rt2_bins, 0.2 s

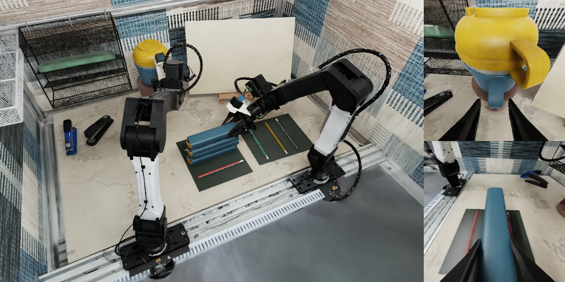R 254 -64 114, 1 91 -42, 100 1 3, 47. L 517 93 200, 94 3 -34, 3 -100 -1, 45. Camera -382 294 851, 61 -28 -74, -42 -91 0

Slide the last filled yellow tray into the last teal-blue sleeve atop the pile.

0 128 128 128 128 129 128 253 131 129 127 128 128 128 132
